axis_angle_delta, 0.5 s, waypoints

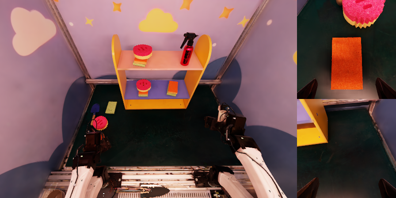R 288 -347 176, 78 -12 -62, -15 -99 0, 97. L 173 359 68, 49 27 -83, 48 -88 0, 93. Camera -54 62 799, 63 -1 -78, -1 -100 1

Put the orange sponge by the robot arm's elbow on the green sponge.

right position: 0.0 0.0 0.0; rotation: 0.41 -0.07 0.91 0.1
left position: 2.9 1.4 -5.0; rotation: -0.48 0.70 0.54 0.5; gripper: 9.3
